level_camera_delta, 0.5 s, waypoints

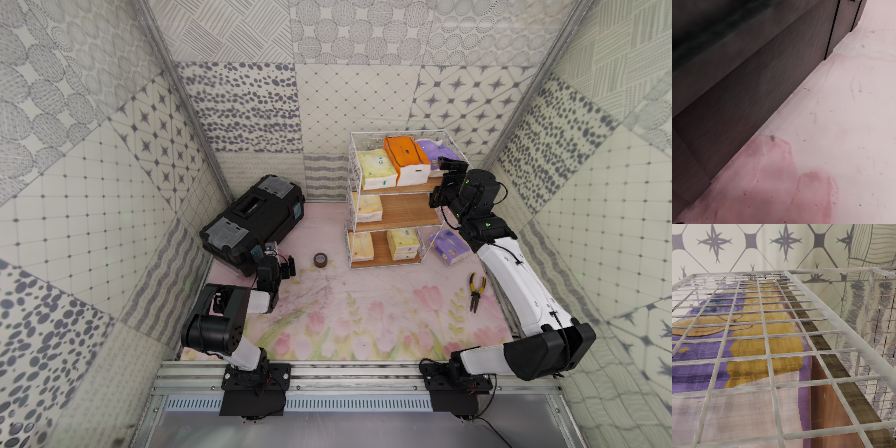R 305 467 573, -10 14 99, 1 99 -14, 92. L -215 830 496, -7 47 88, 100 -3 9, 93. Camera 892, 1 77 63, 100 -1 0

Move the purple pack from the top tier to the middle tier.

R499525505488500498501 L500500500500500500500
